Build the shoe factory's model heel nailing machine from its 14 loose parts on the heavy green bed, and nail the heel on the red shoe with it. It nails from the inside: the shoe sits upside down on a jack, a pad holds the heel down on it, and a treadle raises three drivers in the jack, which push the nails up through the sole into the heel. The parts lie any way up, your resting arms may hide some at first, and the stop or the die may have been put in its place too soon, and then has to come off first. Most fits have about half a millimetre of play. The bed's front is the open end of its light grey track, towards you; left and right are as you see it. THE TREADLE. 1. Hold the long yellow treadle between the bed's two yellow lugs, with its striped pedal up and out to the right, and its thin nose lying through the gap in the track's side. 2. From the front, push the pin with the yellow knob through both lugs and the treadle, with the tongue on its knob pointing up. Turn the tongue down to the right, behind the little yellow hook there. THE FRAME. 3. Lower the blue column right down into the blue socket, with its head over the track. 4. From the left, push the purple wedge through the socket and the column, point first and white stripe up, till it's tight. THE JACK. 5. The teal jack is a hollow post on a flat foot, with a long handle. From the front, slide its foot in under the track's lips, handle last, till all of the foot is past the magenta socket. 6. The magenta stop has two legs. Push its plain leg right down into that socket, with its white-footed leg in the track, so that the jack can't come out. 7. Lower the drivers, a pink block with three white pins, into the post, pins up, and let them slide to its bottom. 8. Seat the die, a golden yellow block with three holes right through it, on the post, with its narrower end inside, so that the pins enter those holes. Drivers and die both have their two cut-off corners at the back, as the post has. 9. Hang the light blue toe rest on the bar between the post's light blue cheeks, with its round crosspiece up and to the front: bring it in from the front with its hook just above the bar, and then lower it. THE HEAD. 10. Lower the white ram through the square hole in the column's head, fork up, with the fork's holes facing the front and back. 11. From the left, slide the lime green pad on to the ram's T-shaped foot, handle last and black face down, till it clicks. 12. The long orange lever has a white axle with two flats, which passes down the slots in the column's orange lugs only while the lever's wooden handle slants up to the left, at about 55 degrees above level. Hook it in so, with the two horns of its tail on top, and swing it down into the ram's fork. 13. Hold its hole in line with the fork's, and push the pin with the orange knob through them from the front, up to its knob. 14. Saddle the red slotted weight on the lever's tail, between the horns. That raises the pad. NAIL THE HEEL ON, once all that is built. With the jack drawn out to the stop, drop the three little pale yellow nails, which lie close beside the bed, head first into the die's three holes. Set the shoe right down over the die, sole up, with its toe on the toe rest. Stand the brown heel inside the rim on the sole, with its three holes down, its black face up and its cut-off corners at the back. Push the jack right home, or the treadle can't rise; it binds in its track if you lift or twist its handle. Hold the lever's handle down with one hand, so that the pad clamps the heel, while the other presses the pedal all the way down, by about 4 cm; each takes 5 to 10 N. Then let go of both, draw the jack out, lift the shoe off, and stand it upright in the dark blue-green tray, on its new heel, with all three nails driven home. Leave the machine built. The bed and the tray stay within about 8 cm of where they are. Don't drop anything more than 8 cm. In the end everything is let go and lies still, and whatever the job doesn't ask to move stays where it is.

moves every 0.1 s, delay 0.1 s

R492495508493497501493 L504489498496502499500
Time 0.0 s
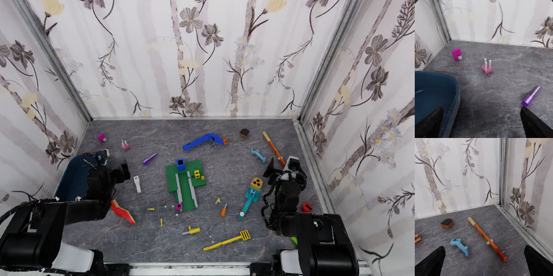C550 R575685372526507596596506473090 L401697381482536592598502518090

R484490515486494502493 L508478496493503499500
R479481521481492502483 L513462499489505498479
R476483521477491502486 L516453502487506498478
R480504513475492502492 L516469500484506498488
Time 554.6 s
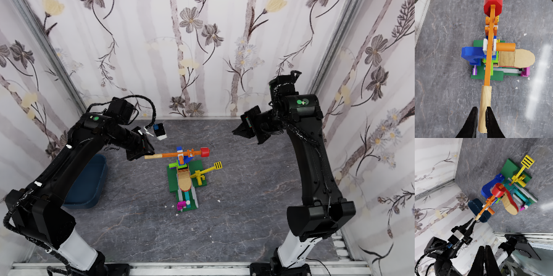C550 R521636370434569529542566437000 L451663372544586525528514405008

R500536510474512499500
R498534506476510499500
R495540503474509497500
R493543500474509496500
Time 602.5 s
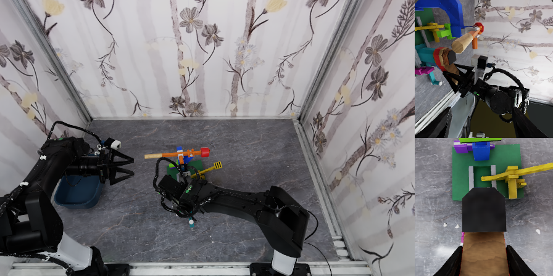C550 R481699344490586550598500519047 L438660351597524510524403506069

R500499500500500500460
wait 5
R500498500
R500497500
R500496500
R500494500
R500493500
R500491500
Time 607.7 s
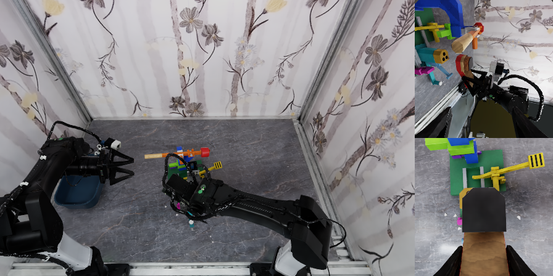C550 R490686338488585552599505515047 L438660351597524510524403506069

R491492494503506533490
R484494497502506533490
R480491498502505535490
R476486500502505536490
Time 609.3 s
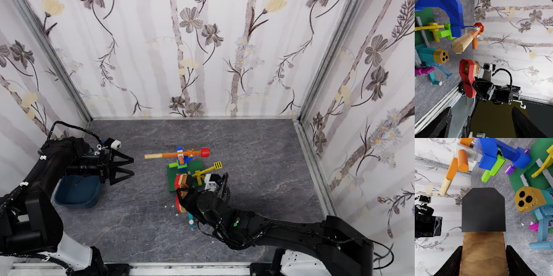C550 R477679337432536564543590495047 L438660351597524510524403506069

R473452497502493538490
R472449497502493539490
R473447496503492539490
R471449497503491538490
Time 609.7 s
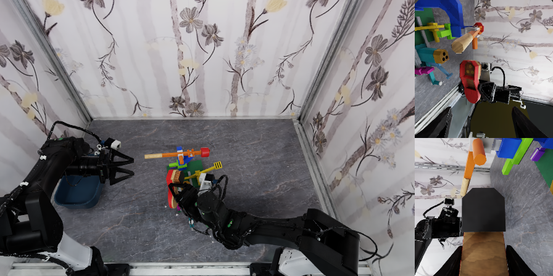C550 R469674339424519563518598493047 L438660351597524510524403506069

R472450497504491535490
R473449497505491532490
R481447495506492528490
R484450494507493524490
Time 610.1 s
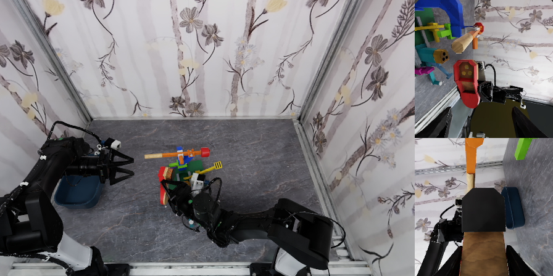C550 R461672341421505561498599489047 L438660351597524510524403506069

R487457494507493520490
R486465495507494516490
R487469494506494514490
R488470494506494513490
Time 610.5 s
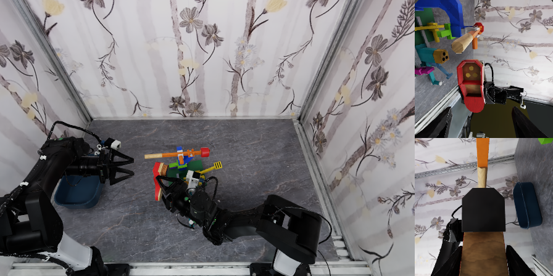C550 R458668342421496561487599490047 L438660351597524510524403506069

R489470493507494513490
R488471493507494513490
R490471492507494512490
R493471491507494511490
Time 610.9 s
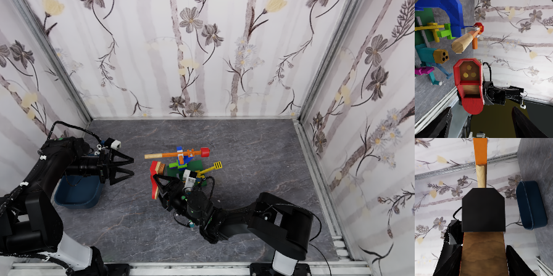C550 R455668343421494560484598490047 L438660351597524510524403506069

R496470490507494511490
R497470490507494510490
R497472490506494509490
R497473490506494509490
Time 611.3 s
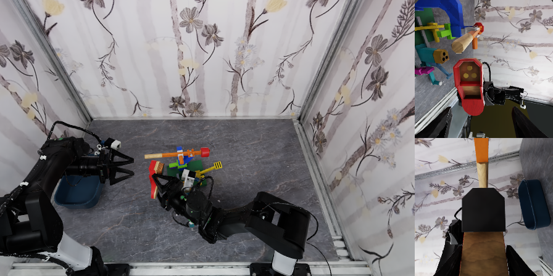C550 R454667343420492560482598490047 L438660351597524510524403506069

R498474491506495508490
R499478493505497507490
R500483496504498505490
R501488498503499503490
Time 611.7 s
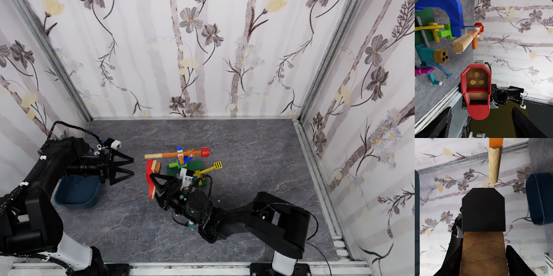C550 R453663342418486556478597492047 L438660351597524510524403506069

R502493500
R502497501
R502498501
R502499501
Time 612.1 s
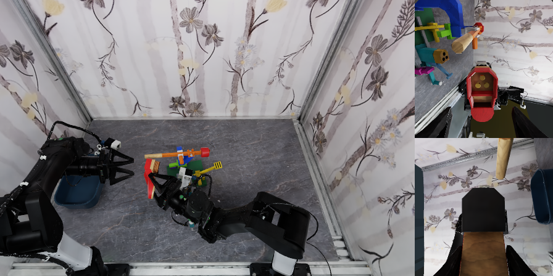C550 R453661341418483554476597494047 L438660351597524510524403506069

R502499501
R502499501
R501501502
R501502502
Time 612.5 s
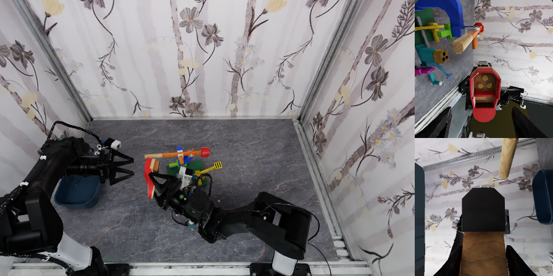C550 R453660341418482554475597494047 L438660351597524510524403506069

R500503501
R500503500
R500503500
R500503501
R500503501
R500503501
R500503501
R500503500
R500503500 L509500502500500501500
R500503500 L519501503501499502500
R500503500 L524502504
R500503500 L524501506502499502500
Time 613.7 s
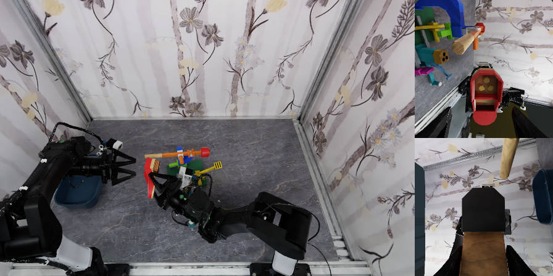C550 R453660341418482554475597494047 L441660351596525510524403506069

R500502500 L518501513502498502500
L514504514501497502500
L512504512501498502500
L511502510503498502500
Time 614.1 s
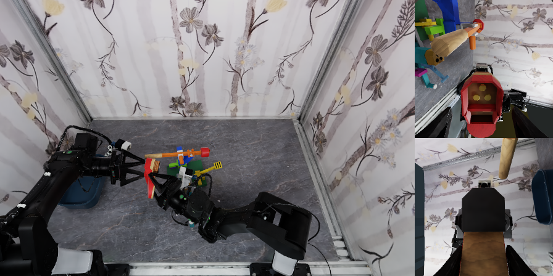C550 R453661341418483554476597494047 L448661351596525510525403507069

L510501509503498502500
L509502507503498501500
L507501506504498501500
L506500506504499501500
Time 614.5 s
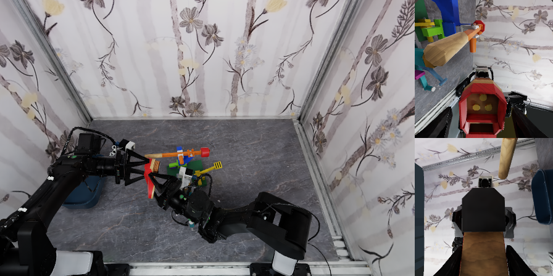C550 R453661341418483554476597494047 L450662352596525511524403509069

L505499506504499502500
L505499505505499502500
L504500505504499502500
L503500504504499502500
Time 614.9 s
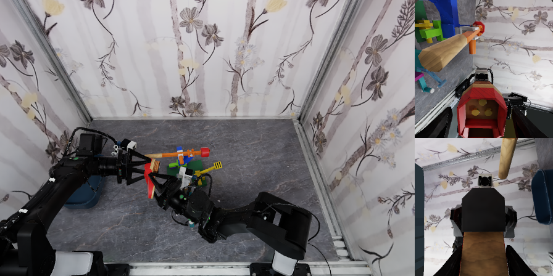C550 R453661341418483554476597494047 L452662353596525511524403509069

L502499503504499502500
L502499503504500501500
L502499503504500501500
L501499502504500501500
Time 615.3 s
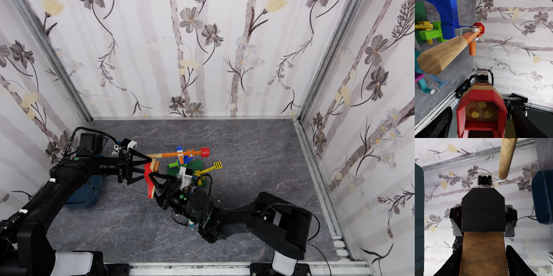C550 R453661341418483554476597494047 L452662353596526511525403508069

L501500501503500501500
hold
hold
hold
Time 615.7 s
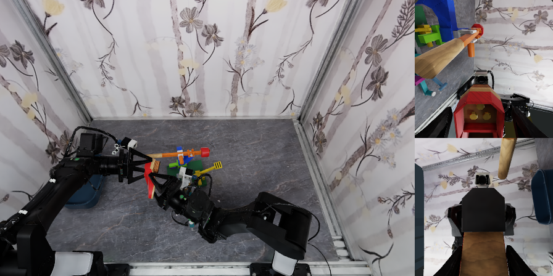C550 R453661341418483554476597494047 L452662354596526512526404505069

hold
L500500500500500500460
L500500500500500500460
L500500500500500500460
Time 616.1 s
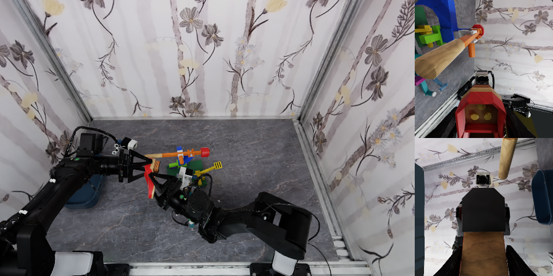C550 R453661341418482555475597494047 L452662354596527512526404505050

L500499500500500500460
L500499500500500500460
L500499500500500500460
hold
